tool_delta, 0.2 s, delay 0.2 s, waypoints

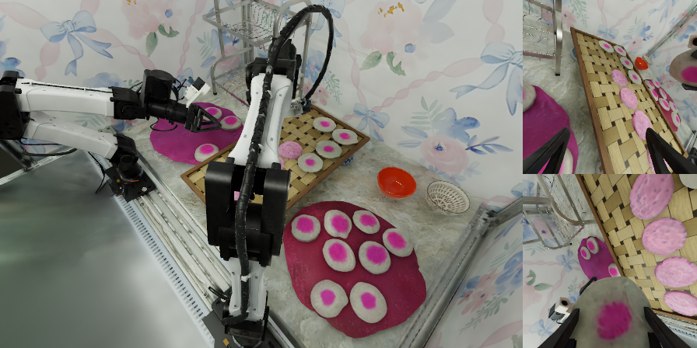R -11 426 517, -23 80 55, 18 59 -79, 67. L -146 507 601, 91 41 9, 30 -48 -82, 92. Camera 672, 0 79 62, 100 0 0

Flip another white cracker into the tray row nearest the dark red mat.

R529515489498538474487 L488476484520491535501
